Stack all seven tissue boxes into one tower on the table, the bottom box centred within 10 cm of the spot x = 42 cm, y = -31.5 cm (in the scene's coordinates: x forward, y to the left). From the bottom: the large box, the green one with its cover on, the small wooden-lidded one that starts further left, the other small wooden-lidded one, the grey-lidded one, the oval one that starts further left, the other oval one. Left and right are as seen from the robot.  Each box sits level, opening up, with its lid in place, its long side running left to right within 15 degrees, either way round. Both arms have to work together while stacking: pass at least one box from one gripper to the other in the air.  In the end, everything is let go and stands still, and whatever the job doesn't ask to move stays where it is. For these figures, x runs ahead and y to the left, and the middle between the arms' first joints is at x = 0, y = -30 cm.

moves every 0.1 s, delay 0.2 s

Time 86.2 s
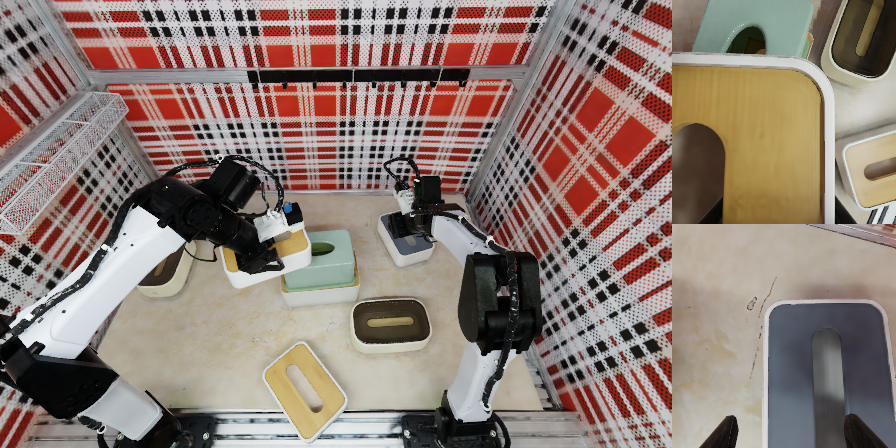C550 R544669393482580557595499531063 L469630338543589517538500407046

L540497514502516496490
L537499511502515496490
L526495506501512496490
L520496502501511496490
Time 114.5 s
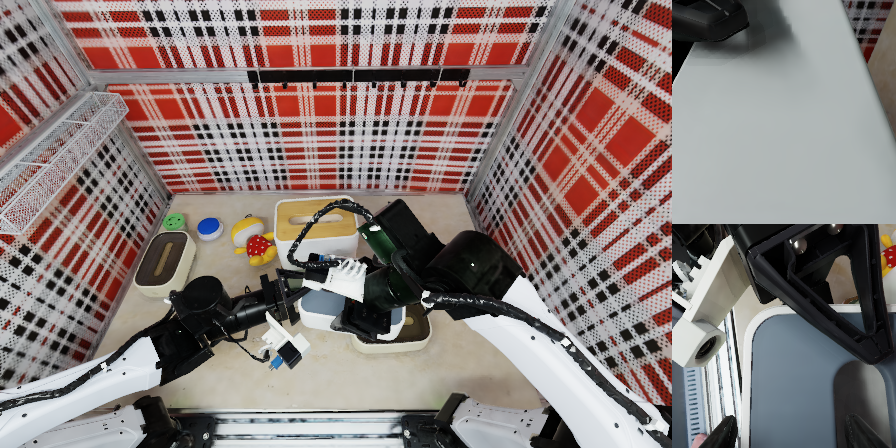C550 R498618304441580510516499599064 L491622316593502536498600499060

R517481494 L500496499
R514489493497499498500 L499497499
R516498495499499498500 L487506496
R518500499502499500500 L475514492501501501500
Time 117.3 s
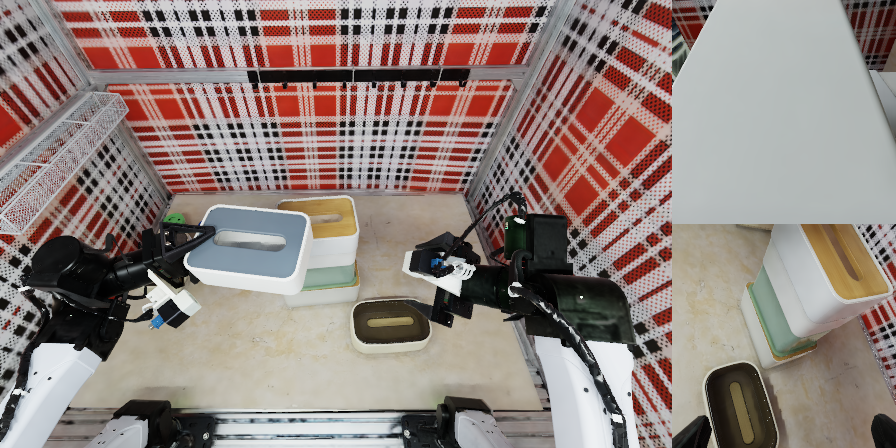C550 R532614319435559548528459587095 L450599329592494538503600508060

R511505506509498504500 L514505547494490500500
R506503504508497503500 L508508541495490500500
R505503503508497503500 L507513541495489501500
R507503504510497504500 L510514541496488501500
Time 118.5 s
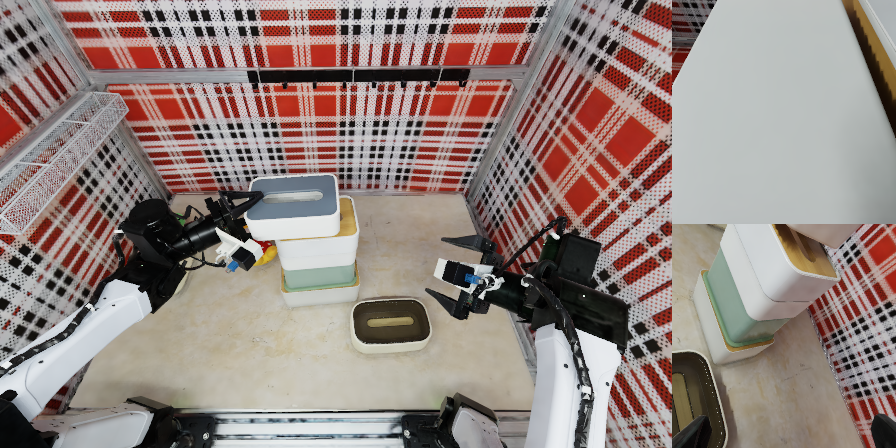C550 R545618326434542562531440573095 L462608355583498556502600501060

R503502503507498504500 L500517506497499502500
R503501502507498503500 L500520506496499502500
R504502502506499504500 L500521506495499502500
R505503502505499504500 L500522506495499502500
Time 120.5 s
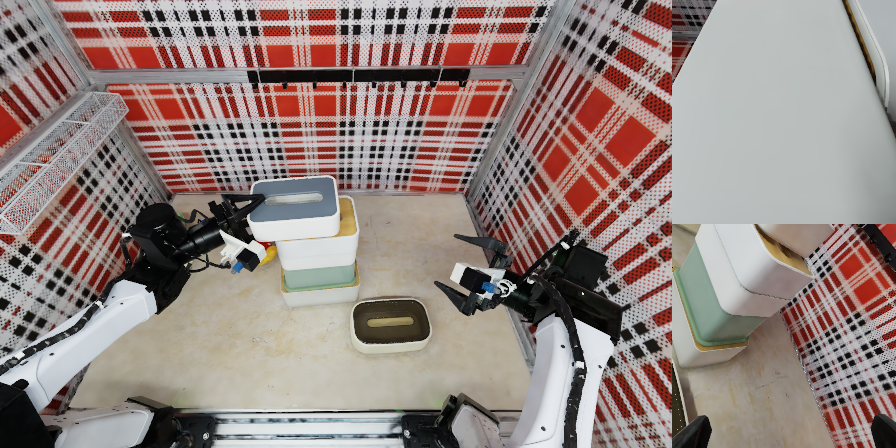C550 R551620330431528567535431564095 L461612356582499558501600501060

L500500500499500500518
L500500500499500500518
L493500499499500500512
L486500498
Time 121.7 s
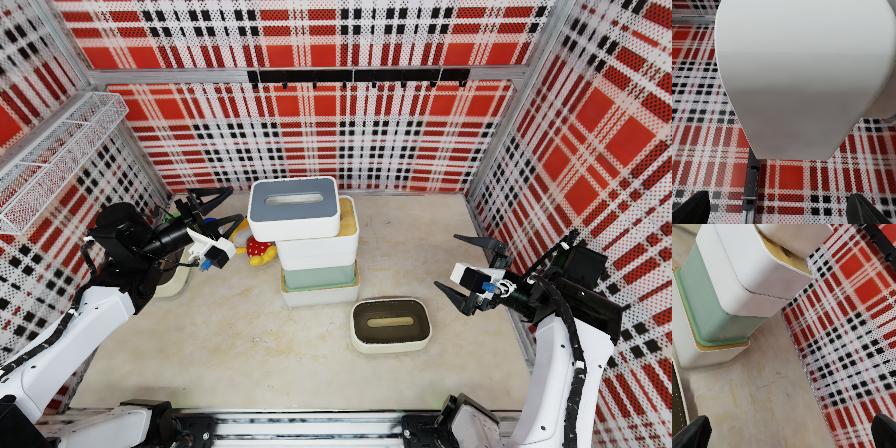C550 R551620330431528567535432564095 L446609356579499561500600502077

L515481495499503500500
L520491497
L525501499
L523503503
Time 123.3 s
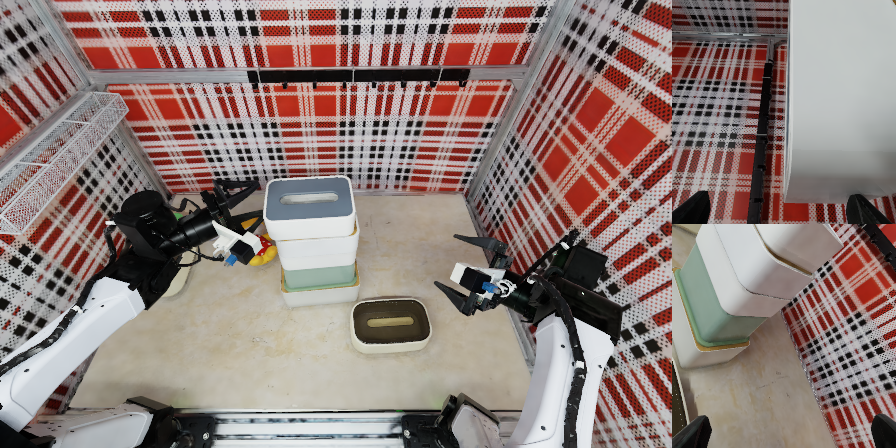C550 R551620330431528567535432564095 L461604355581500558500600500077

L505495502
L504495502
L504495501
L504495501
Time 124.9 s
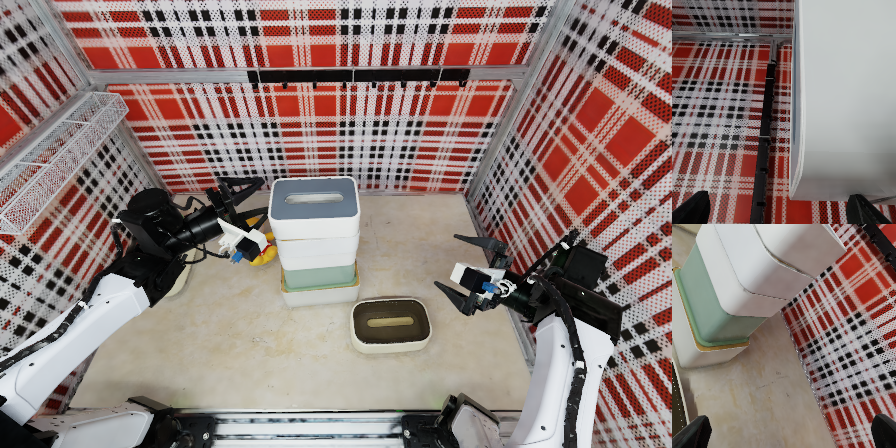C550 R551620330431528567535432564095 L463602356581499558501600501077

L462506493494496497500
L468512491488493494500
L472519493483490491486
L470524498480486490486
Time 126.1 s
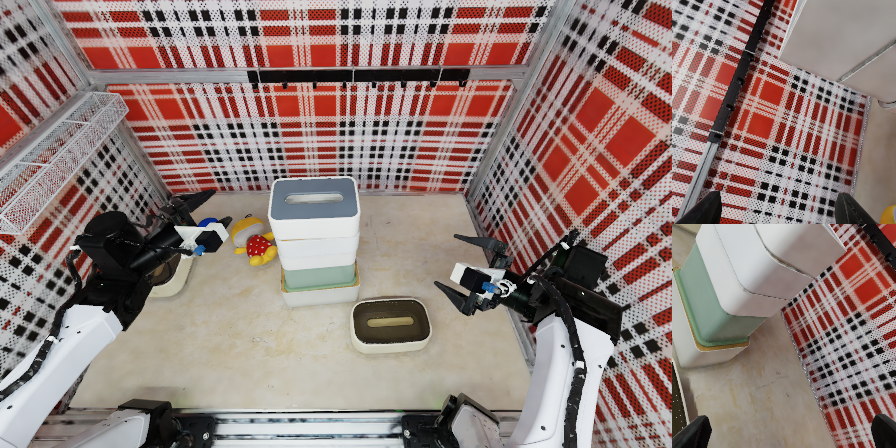C550 R551620330431528567535432564095 L437611357560505580528592474064

L464540506479480487500
L465541505479481487500
L466540505479481488500
L465541504479480488500
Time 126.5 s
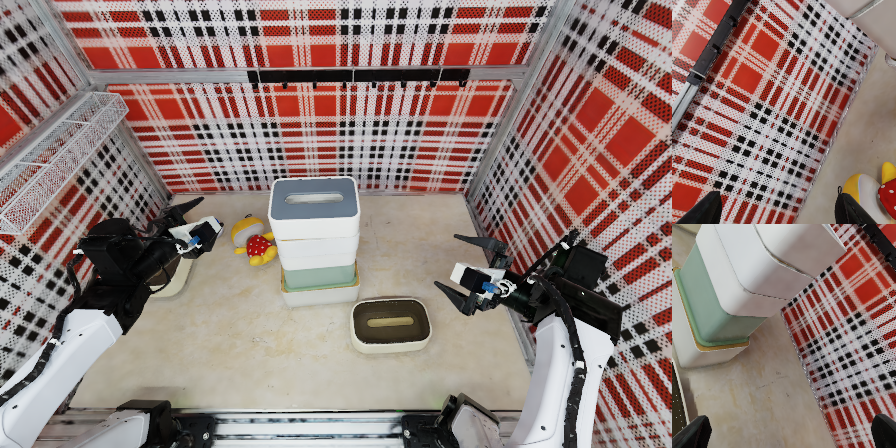C550 R551620330431528567535432564095 L429619360546513588545582465064

L465543504478480488500
L465545504477480487500
L464546504477481487500
L464543503478481487500
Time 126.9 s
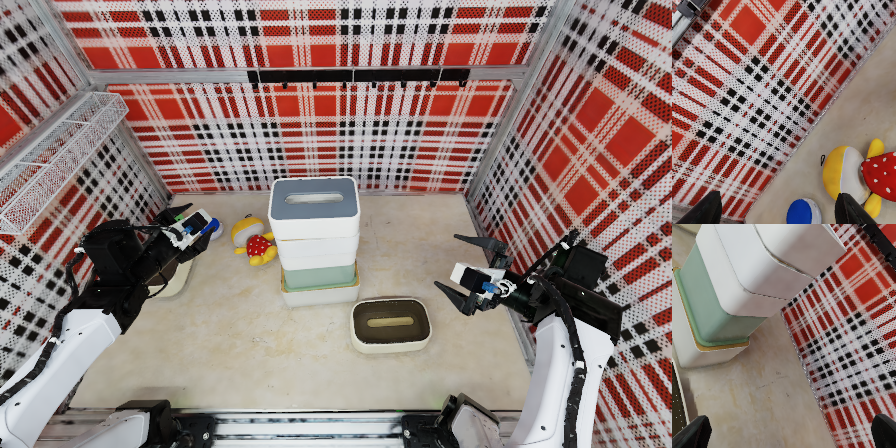C550 R551620330431528567535432564095 L420626362532523592560570462064

L463538502479481488500
L464532502480481488500
L464528502481481488500
L464529501481481488500
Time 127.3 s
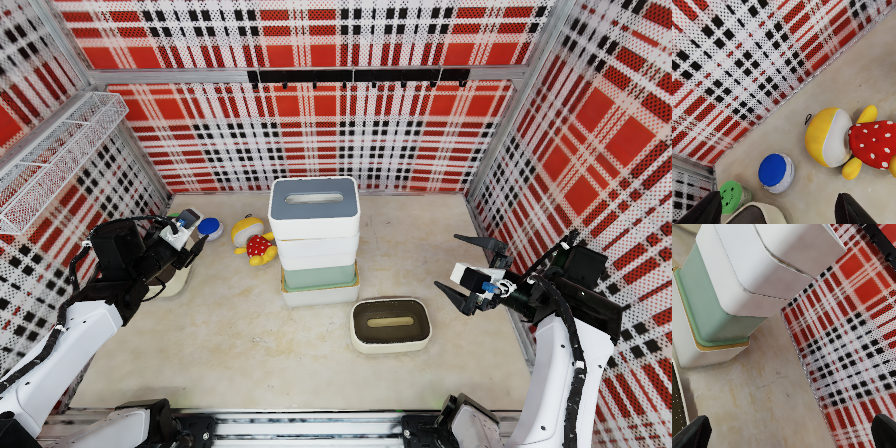C550 R551620330431528567535432564095 L411638364520539590575553461064

L463532499481481488500
L463533498480481488500
L463533498480482487500
L464531498481482487500
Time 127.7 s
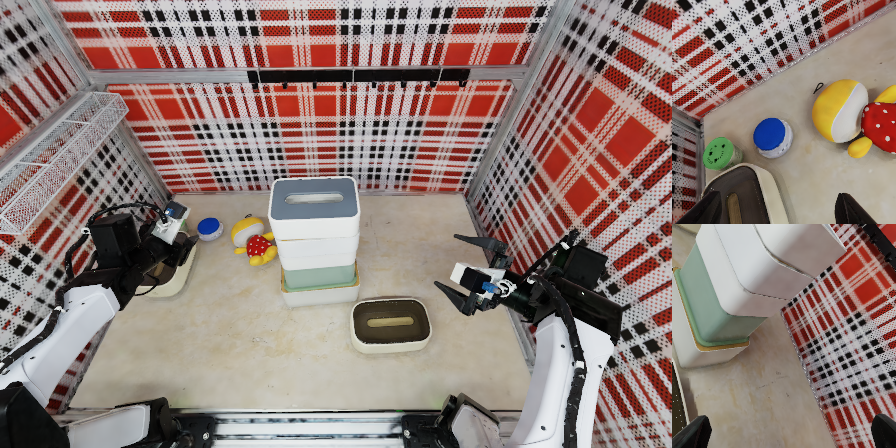C550 R551620330431528567535432564095 L401644367510551585587537468064

L466532496481482487500
L468532495481482488500
L478524494485487491500
L480523493486488492500
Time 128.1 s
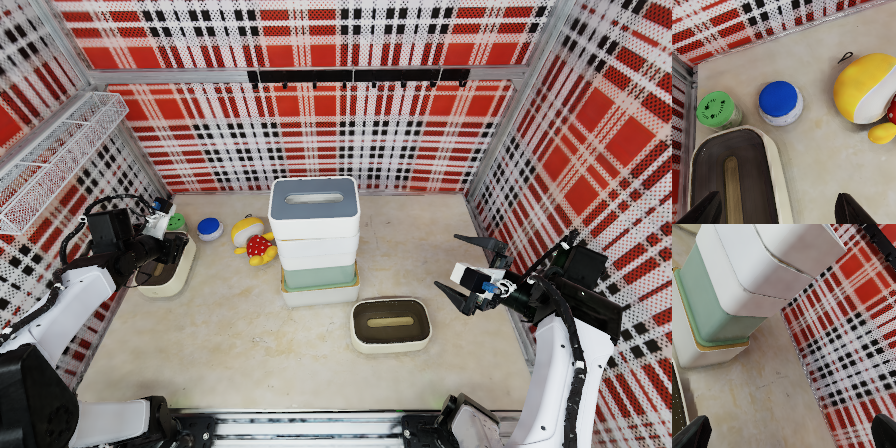C550 R551620330431528567535432564095 L390653369502566575596519481064

L482521493487489492500
L481521494487489493500
L483518493489491494500
L487517492490492495500
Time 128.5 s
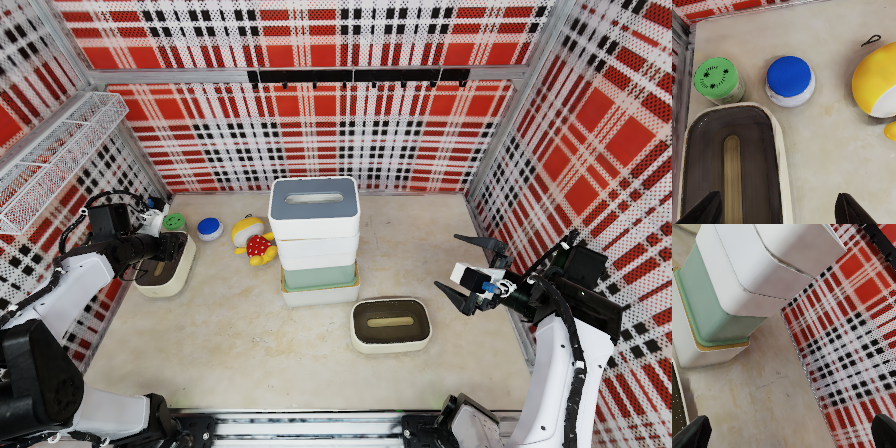C550 R551620330431528567535432564095 L386657370500572569599511489064

L489515492491493495500
L489515494491493496500
L489515494491494496500
L489515493491494496500
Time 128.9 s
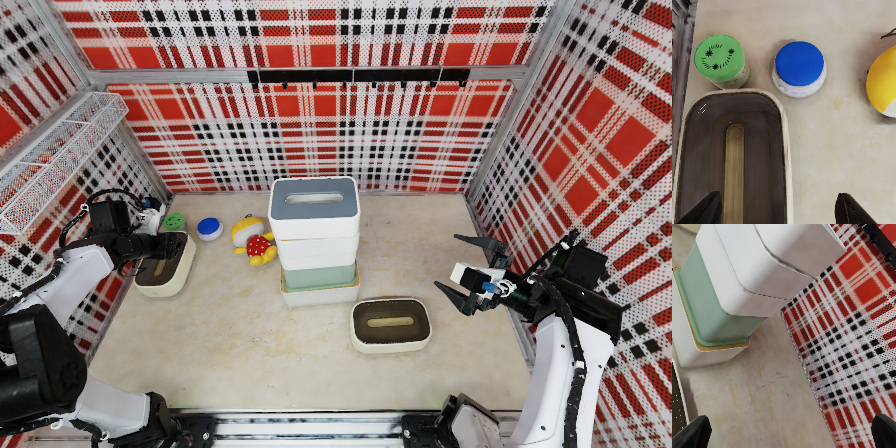C550 R551620330431528567535432564095 L383660370499577564600505495064

L489515493491494496500
L490513492492494497500
L492511492493496498500
L493509491494497499500
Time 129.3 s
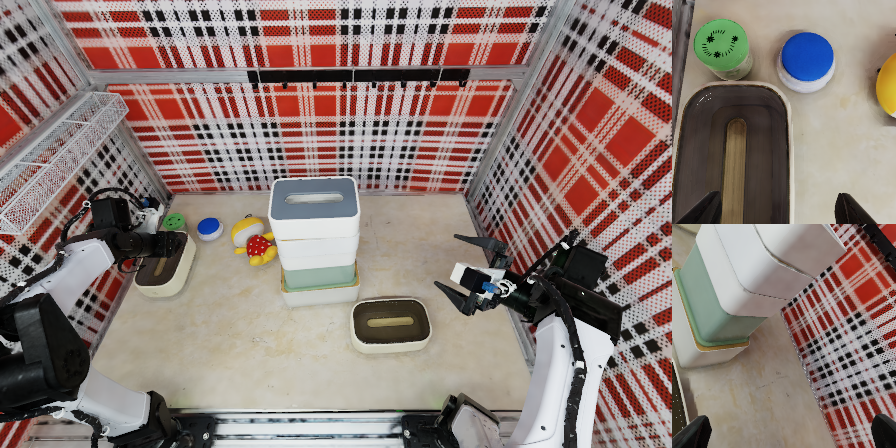C550 R551620330431528567535432564095 L381663371499580560600501500064

L493507491495498499500
L494507491496499500500
L494507492496499500500
L495507493496499500500
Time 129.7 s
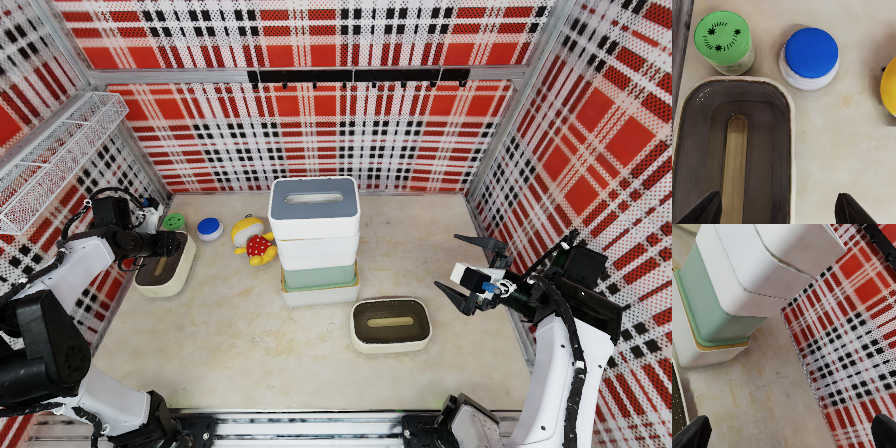C550 R551620330431528567535432564095 L380664371499581558600500502064

L498505495
L499503497
hold
hold
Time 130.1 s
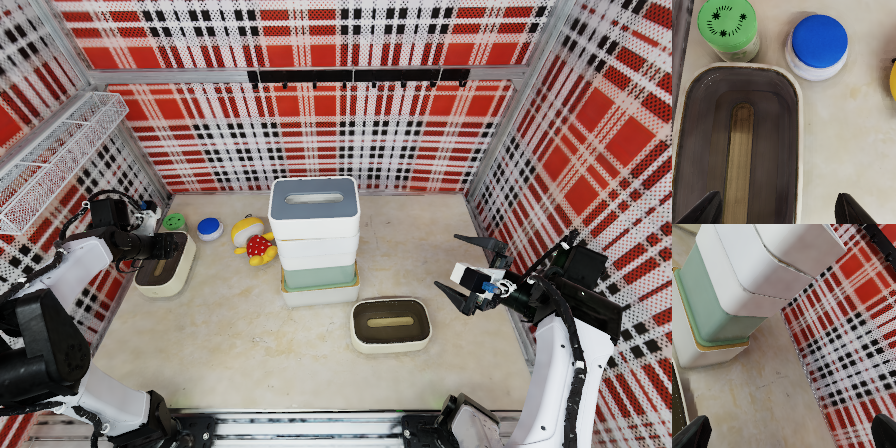C550 R551620330431528567535432564095 L379665369499583556600499504064

hold
hold
L499507502
L499516504501501500500
L498528508
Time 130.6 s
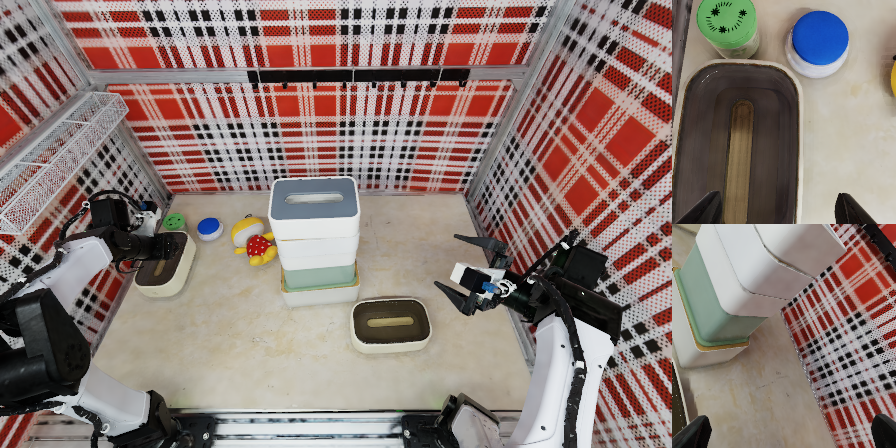C550 R551620330431528567535432564095 L379665369499583555600499503064

L498536509501502500500
L499537507
L500530509
L501522510503502500500
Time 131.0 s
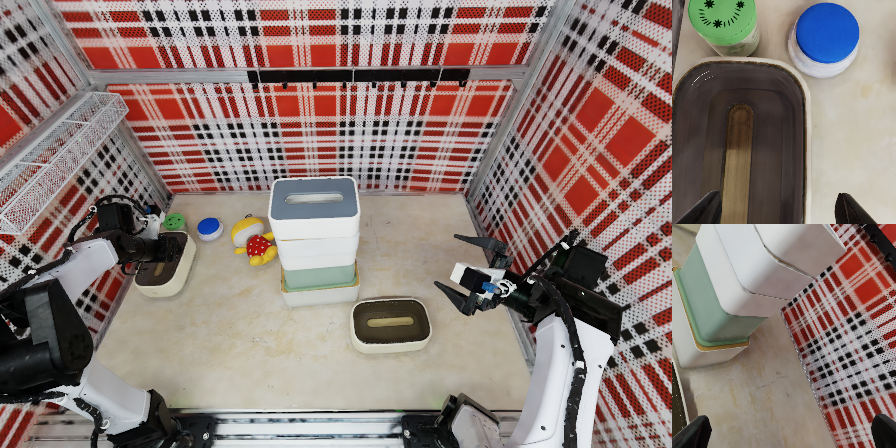C550 R551620330431528567535432564095 L378672371499584554600500503064

L502516510503501500500
L503516507
L504515505
L505515504
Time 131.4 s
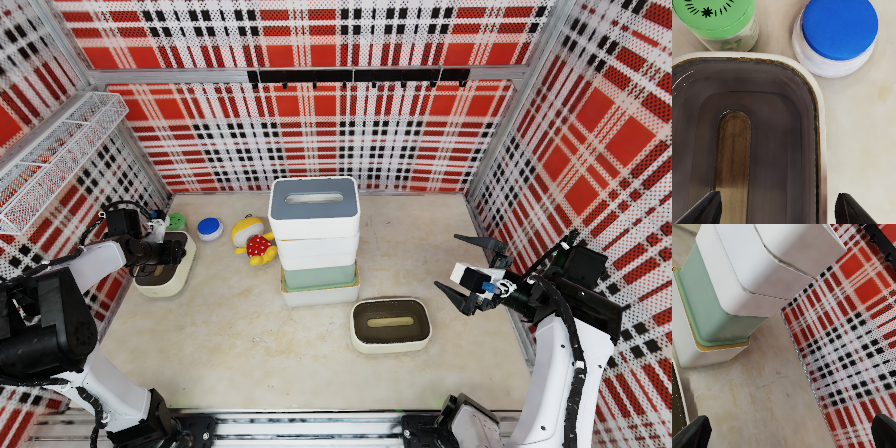C550 R551620330431528567535432564095 L377679373498583555600500502064

L506515503
L506516503
L506516502
L506514502
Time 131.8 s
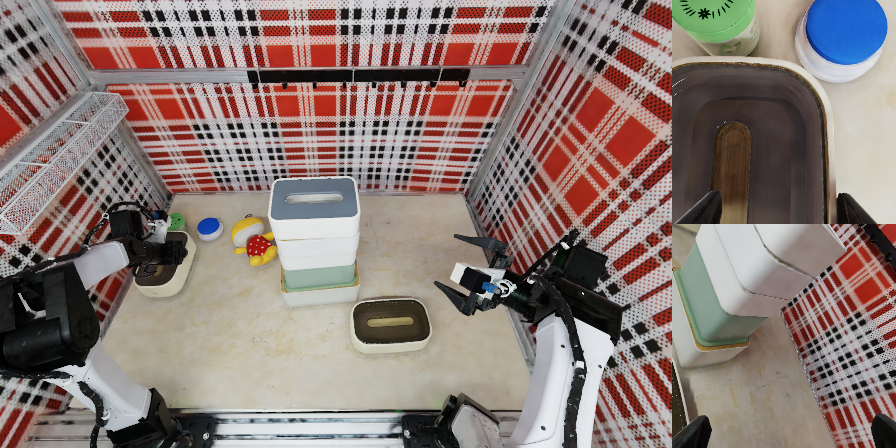C550 R551620330431528567535432564095 L377681375498583556600500502064

L506512500
L506509499
L506508498
L507508498
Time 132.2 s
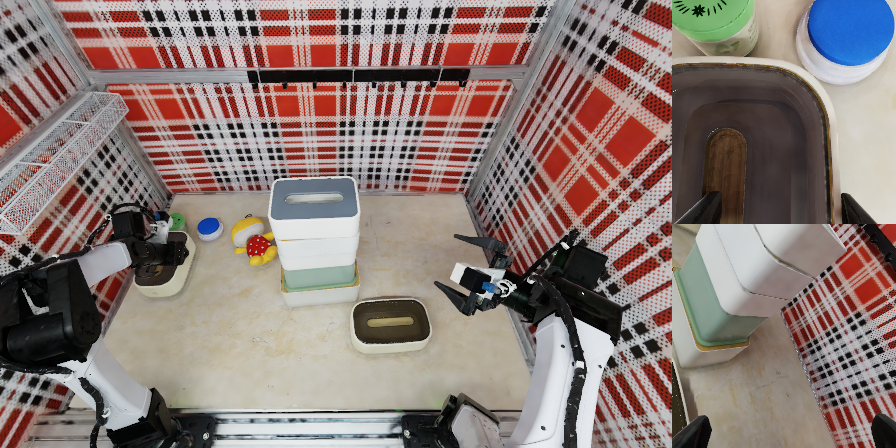C550 R551620330431528567535432564095 L376683376498583556600500502064

L507508498
L505508497
L504505498
L503502500
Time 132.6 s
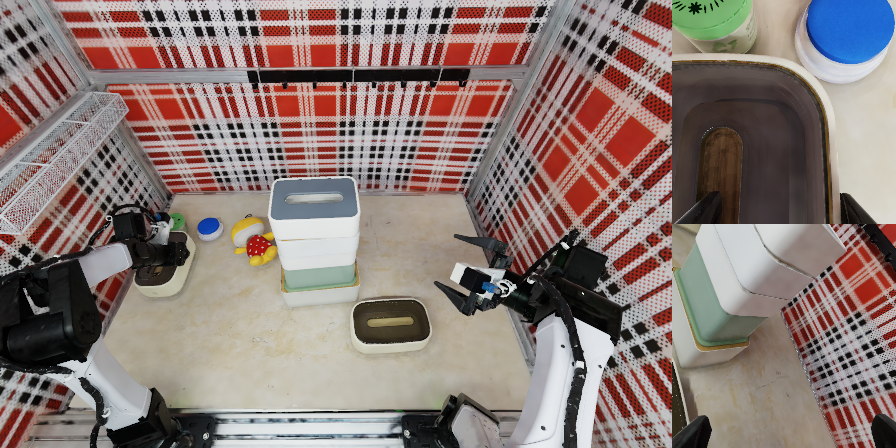C550 R551620330431528567535432564095 L377684376499583556600500502064

hold
hold
hold
hold
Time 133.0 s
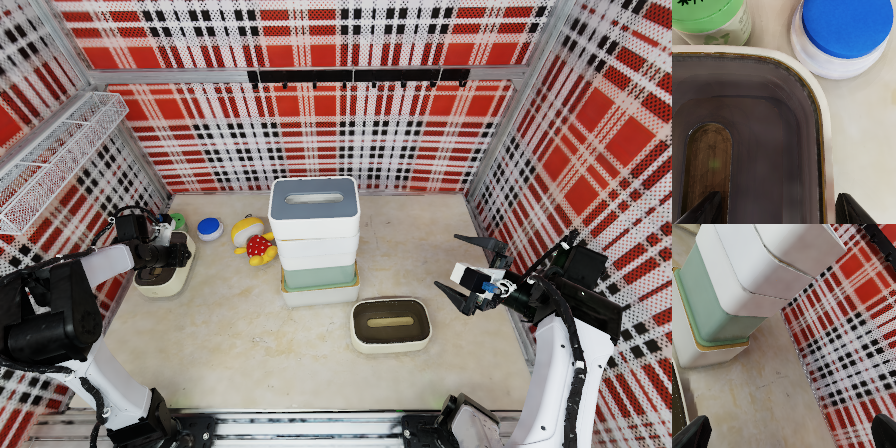C550 R551620330431528567535432564095 L378685376499583556600500502064

hold
R497500499502499499500 L500501499500500500460
R493500498504498499500 L500501499500500500460
R489499497506497499500 L500500499500500500460
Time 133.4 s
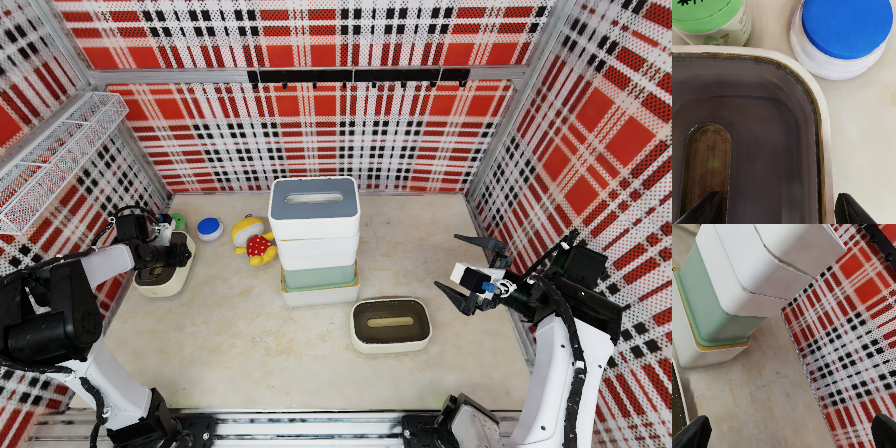C550 R551620330431528567535432564095 L378685376499583556600500502057

R486500496507496499500 L500501499500500500460
R483498496508493499500 L500492499500500500460
R481498496510492498500 L500485499
R479497495511491499500 L500473499
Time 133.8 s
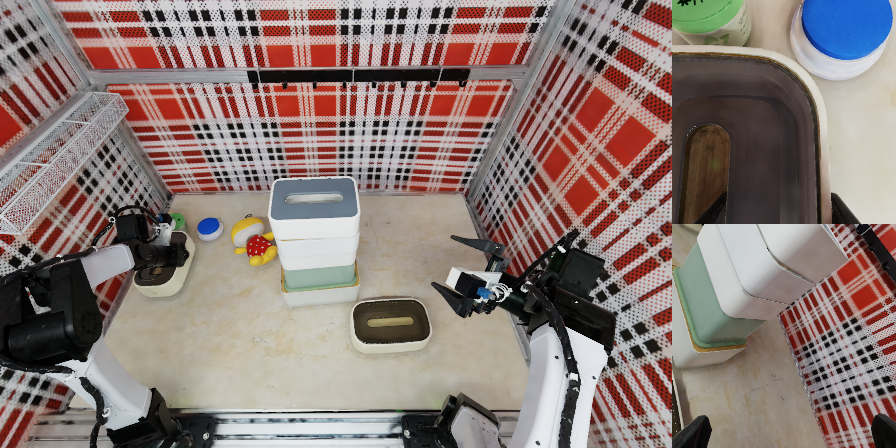C550 R549620329431526567532427561095 L378685376499583556600500502050

R478496494512491499500 L500461499
R479494494513491499500 L507457488499501501490
R479493495513491499500 L513453479501502503490
R480494496512491499500 L518452473504505504490
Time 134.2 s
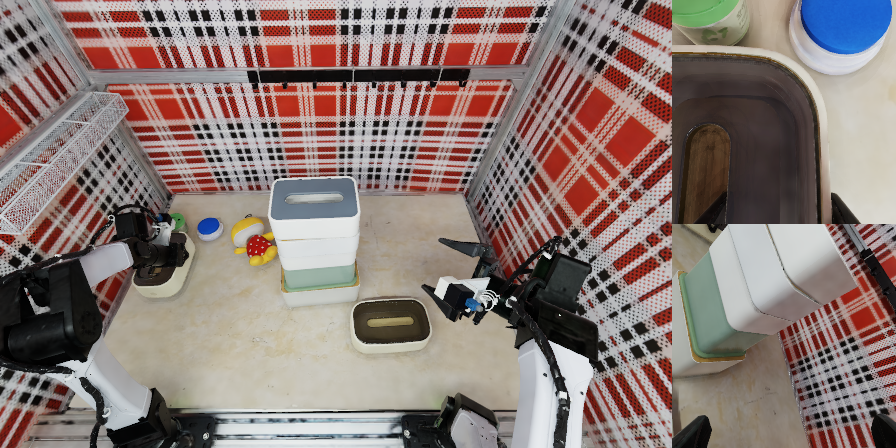C550 R542620328426521564525420555095 L379683374500586552600498502050

R481494496512492499500 L522457469505507504490
R486494497510494500500 L517468474504507503490
R488495497509494500500 L517472475503509503490
R488496498508495499500 L520472474504511503490
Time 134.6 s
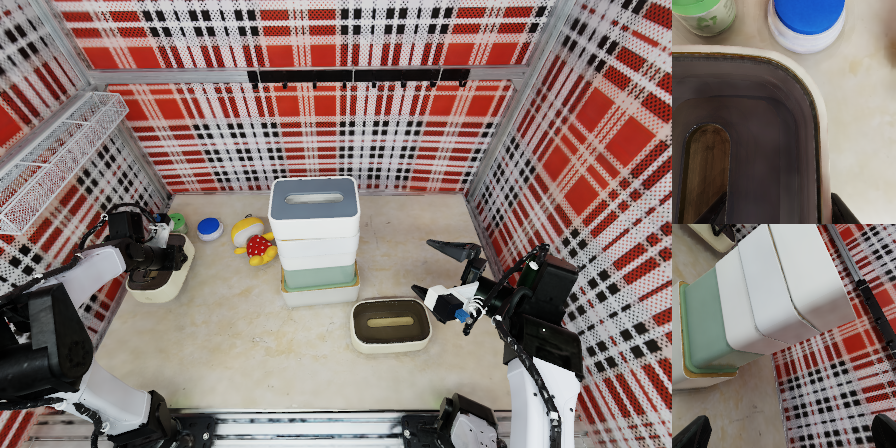C550 R537619326423517561520415549095 L384675365501585552600500499050

R486496497508494499500 L525469470504514503490
R485498496508494499500 L529466469505516502490
R486498497509495498500 L529465470506516502490
R487498498510495498500 L529468468505517501490
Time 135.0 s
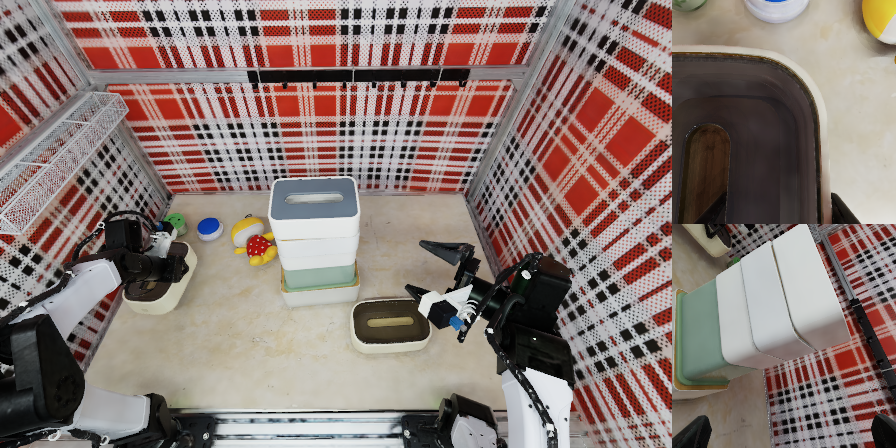C550 R533617325419513558517411543095 L390671355504586551600501492050

R491499500507497498500 L522476477504513501490
R491499500508497498500 L523477477504513501490
R490499499508497498500 L525476476504514501490
R487500498509496498500 L530473470504516500490
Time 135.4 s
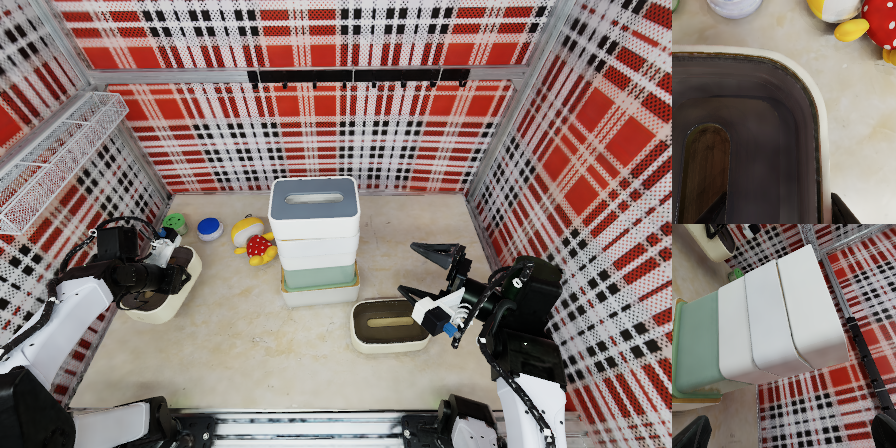C550 R530617324416510554514408537095 L397665346509585552598502480050

R491499499507498498500 L523474478504513500490
R491498500508498498500 L524475478504514500490
R490498500509498498500 L527477475503515500490
R487499498510496498500 L532473470503517500490
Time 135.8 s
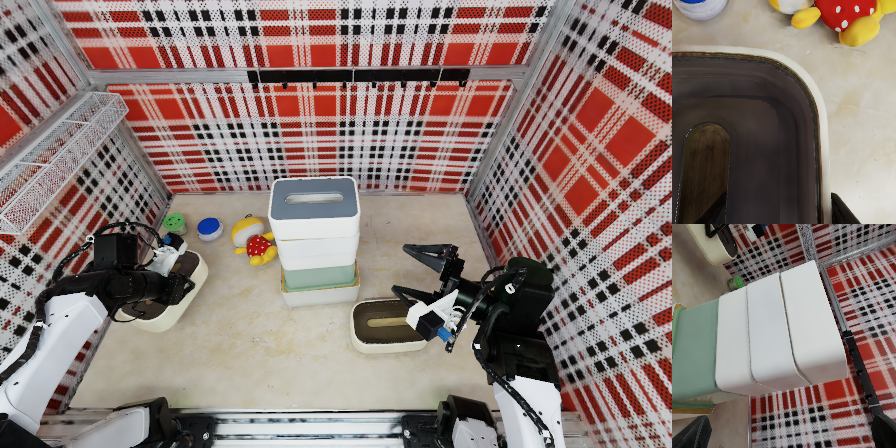C550 R526616323414508551511406532095 L404660339514585551595502470050

R491500499508498498500 L525474478504513499490
R491498500508498498500 L524473478504513499490
R490498499509498498500 L526471478504514499490
R487499498510497498500 L532465475505516499490
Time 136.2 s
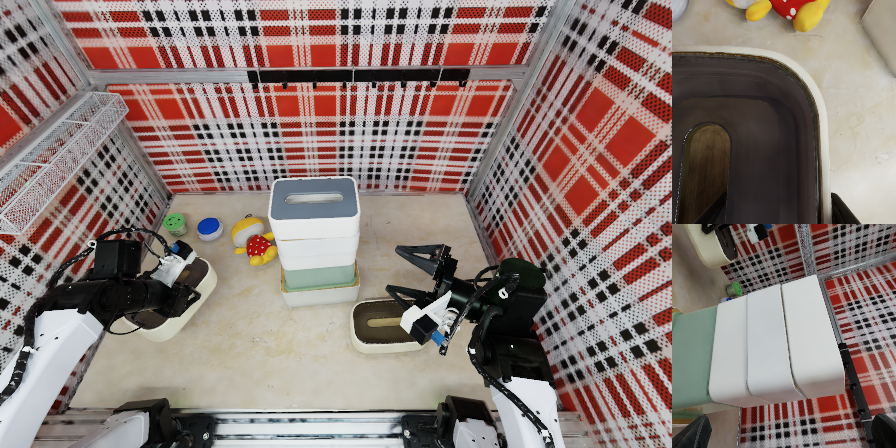C550 R523616322412506548508404527095 L412657331520586547591502458050

R491501500508498498500 L525465483507513499490
R492499500509498498500 L524463483507512498490
R490498500510498498500 L526464482506512498490
R487500499511496497500 L532461477505514498490
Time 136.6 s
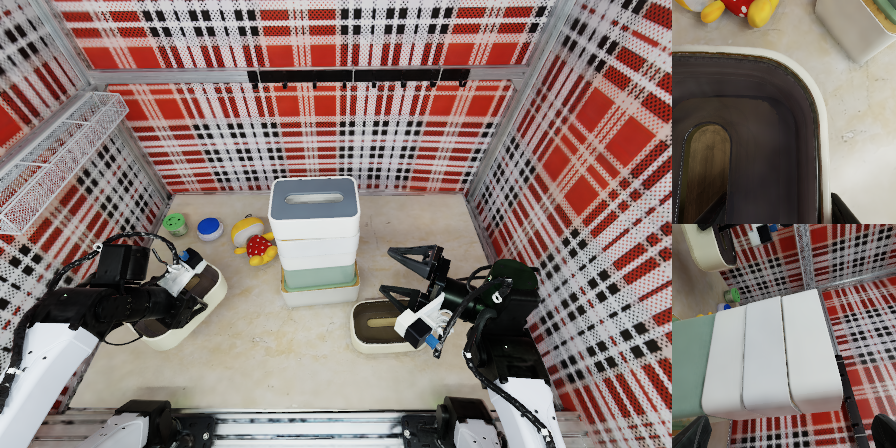C550 R520616321410504544506403522095 L420653324526586544585501447050

R491501501509498498500 L524465483506511498490
R491502502509498498500 L522466484506509498490
R488501501510498498500 L523467483504509498490
R484501499511497497500 L530462479504511498490
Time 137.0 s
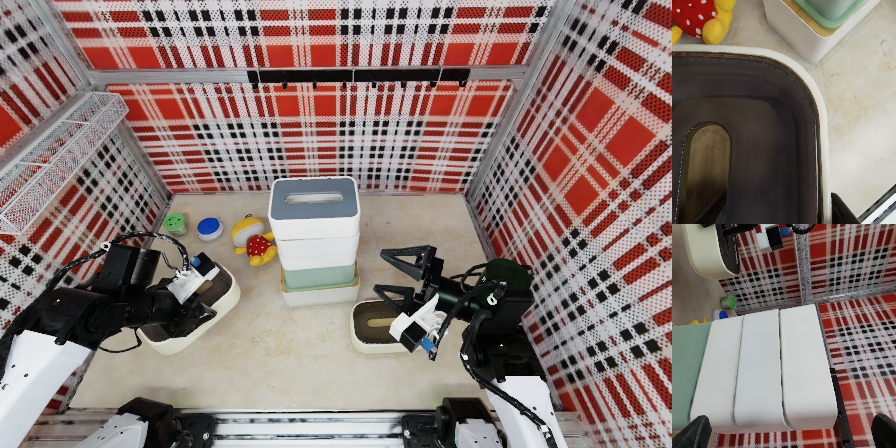C550 R517615321409502540504401515095 L429647318533586539576501435050

R489501500510498498500 L521466486505507497490
R490501501510499498500 L520468487505506498490
R489501501511499498500 L522470485503507498490
R484501500512497498500 L530464482504511498490
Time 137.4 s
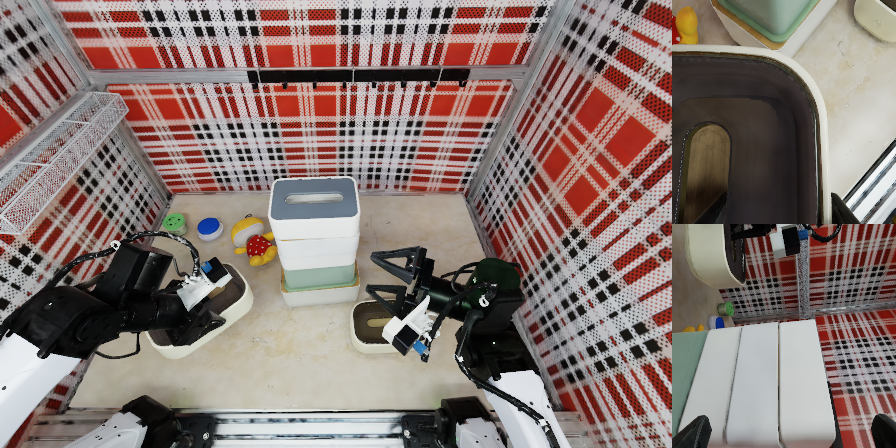C550 R513615320407501536502400509095 L438641312538585535567500426050

R489501501510499498500 L521467488504507496490
R494501502507501499500 L520468490504506496490
R499501502506502499500 L522469488503506497490
R499501501505501500500 L531465484503510497490
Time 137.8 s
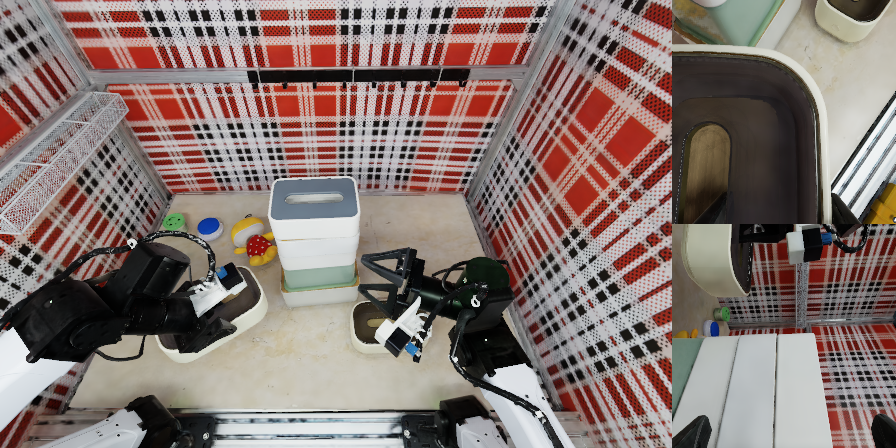C550 R509615319405501532500400503095 L446636307542586530558500418050

R499501501504501500500 L523469489504507496490
R499501501504501500500 L522469492504506495490
R499500500503501500500 L524468492504508496490
L533463491504511495490
